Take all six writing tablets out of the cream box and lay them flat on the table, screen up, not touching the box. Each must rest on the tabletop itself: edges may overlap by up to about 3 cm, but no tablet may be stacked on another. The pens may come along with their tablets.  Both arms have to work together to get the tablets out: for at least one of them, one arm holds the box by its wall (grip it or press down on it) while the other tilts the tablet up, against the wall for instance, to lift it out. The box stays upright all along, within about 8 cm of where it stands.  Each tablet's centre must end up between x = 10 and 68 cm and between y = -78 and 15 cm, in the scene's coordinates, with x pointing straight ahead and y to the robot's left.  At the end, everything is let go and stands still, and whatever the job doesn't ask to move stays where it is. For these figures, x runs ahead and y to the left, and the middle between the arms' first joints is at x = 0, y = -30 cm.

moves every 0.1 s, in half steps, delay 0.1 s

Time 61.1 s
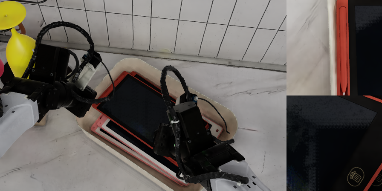C559 R519680327473580554593537493043 L472674352535582546580499440003

R490450528519502507500
R490450528519502507500
R490450528519502507500
R490450528519502507500
R490450528519502507500
R490450528519502507500
R500500500500500500500
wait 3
R506492501498504500500
R512486498496508499500
R514482500482514502500
R518476502470520504500
R521476503459524508500
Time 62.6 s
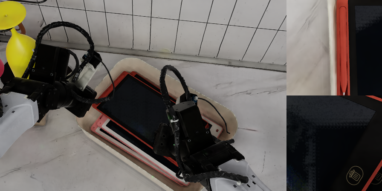C559 R519680327474582551593536490043 L472674352535582546580499440003

R523476503453526510500
R522478501454526514500
R522480497454526516500
R521486489456522516500
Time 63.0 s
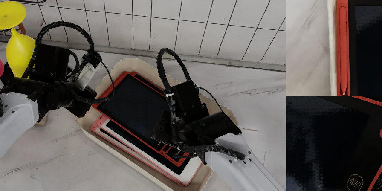C559 R519679330474589537590536475043 L472674352535582546580499440003

R518486485458520516500
R518486481466516515500
R518486481472514514500
R516488482477510511500
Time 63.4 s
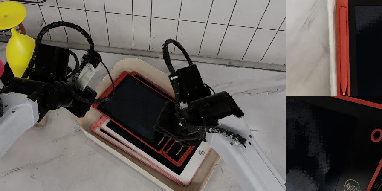C559 R520679330470592523585537463043 L472674352535582546580499440003

R513484490483508508500
R513480494491508505500
R514478496494506503500
R514478496496506503500
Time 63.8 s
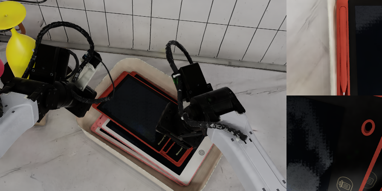C559 R520680328467593517584537459043 L472674352535582546580499440003

R514476498496508503500
R512478502500506502500
R509478505
R505482505
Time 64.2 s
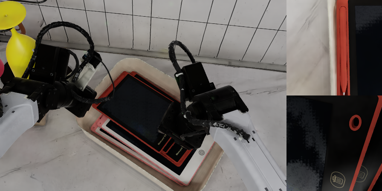C559 R521680328467593515582536456043 L472674352535582546580499440003

R501482504
R498482502
R498484502
R498484502
R498484502
R498486502
R498488502
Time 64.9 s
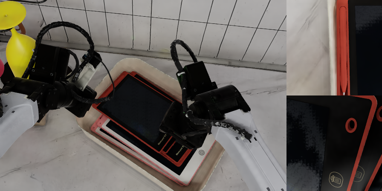C559 R522679328467593515582537456043 L472674352535582546580499440003

R500494502
R500502502
R500506502
R500504502
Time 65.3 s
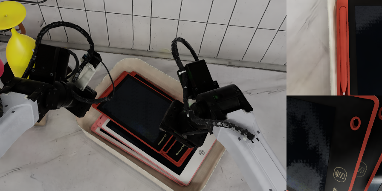C559 R522677328466593516582537456043 L472674352535582546580499440003

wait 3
R498508502
R497512506
R497516506
R497520506
R497522505
R499526504
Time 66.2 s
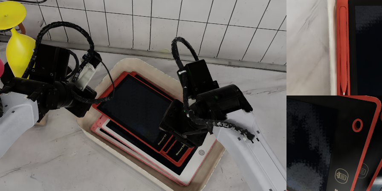C559 R522677329466592517582538457043 L472674352535582546580499440003

R500528502
R502530498496498499500
R496530499494496499500
R492528501494494499500
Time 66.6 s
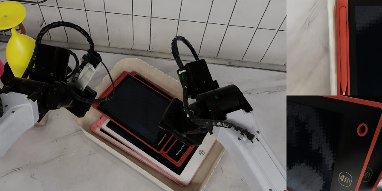C559 R521677330465592519581539457043 L472674352535582546580499440003

R486526504496492501500
R486536502494490501500
R487546494490488501500
R487546492490488501500
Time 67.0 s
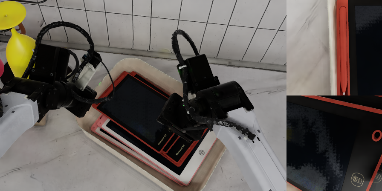C559 R520674332463590522581542460043 L472674352535582546580499440003

R490546489490490501500
R494542489490492499500
R495540491490494499500
R497542490490494497500
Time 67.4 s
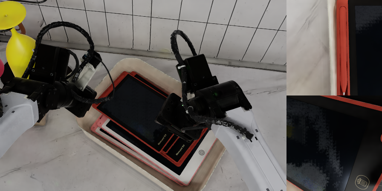C559 R519675332461590520582544462043 L472674352535582546580499440003

R497544490490494497500
R498546488490494497500
R500542488490496497500
R501526492494498499500
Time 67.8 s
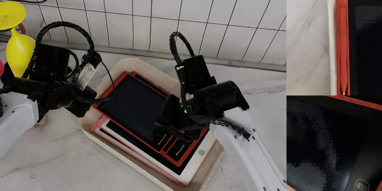C559 R518677332461590518582543462043 L472674352535582546580499440003

R499514494
R499508496
R499508496
R501508496
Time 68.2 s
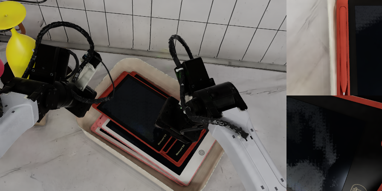C559 R518679331461591517582542462043 L472674352535582546580499440003

R501508496
R501508496
R501508496
R501508496
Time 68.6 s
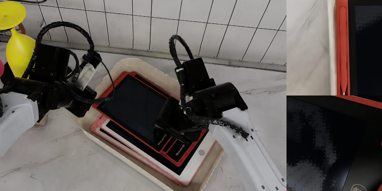C559 R518679331461590517582543463043 L472674352535582546580499440003

R501508496
R501508496
R499508496
R501492496503504495500
R503478495507510495500
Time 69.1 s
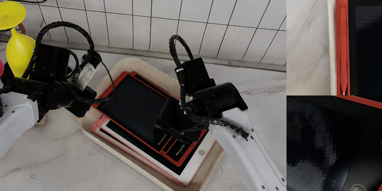C559 R518679331461590517582543463043 L472674352535582546580499440003

R511476490509512493500
R515472488507514491500
R519476491501514490500
R520478497497514490500
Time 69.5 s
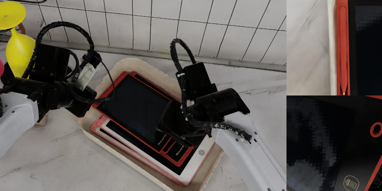C559 R520679329463591518582541461043 L472674352535582546580499440003

R514480502497510494500
R509486507496506499500
R507500507498506498500
R507510507498506498500
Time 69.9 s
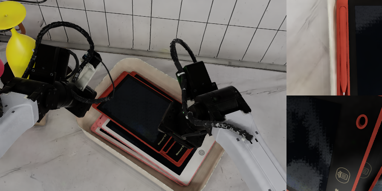C559 R521678328465592516583538459043 L472674352535582546580499440003

R507510505500506498500
R507510509502506500500
R506508511502506500500
R504504512502506500500
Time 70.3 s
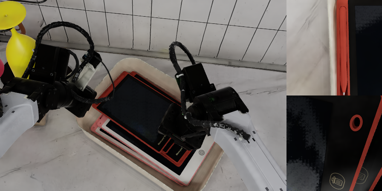C559 R521680327466593515583537458043 L472674352535582546580499440003

R504504512502506500500
R504504512502506500500
R504504512502506500500
R504504512502506500500
R503504510
R503504508
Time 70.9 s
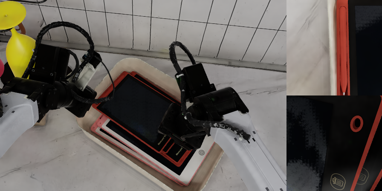C559 R521680328466593515582538457043 L472674352535582546580499440003

R503504506
R505504503
R504504501
R504504501
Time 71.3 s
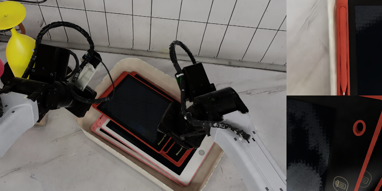C559 R521680329465592516582538457043 L472674352535582546580499440003

R504504501
R504504499
R504504499
R504504499
R504504499
R504504499
R502504498
R498504502500496500500
R495506505500492500500
R489504508500490502500
R485504506501488504500
R482502502501488504500
R478500505503486508500
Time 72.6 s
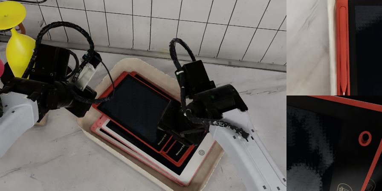C559 R521680330465592516582539457043 L472674352535582546580499440003

R478498505503488508500
R478498505505488507500
R478500505505490505500
R478500505505490505500
